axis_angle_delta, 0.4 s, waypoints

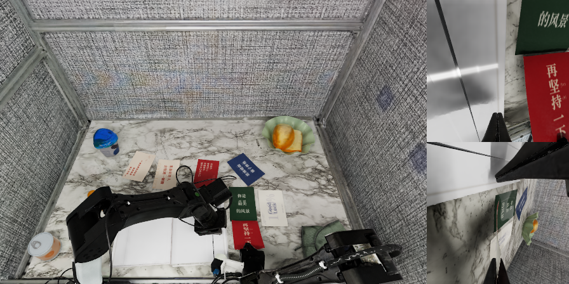R 119 -159 80, 85 1 -53, 53 2 85, 1. L 178 -70 53, -8 -36 -93, 4 -93 36, 0. Camera -124 -53 888, 64 0 -77, 0 -100 0

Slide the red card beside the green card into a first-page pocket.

right position: 0.2 0.1 1.6; rotation: 0.12 -0.99 0.02 3.3; gripper: 0.0
left position: 0.9 -0.4 3.4; rotation: -0.85 -0.53 -0.01 7.3
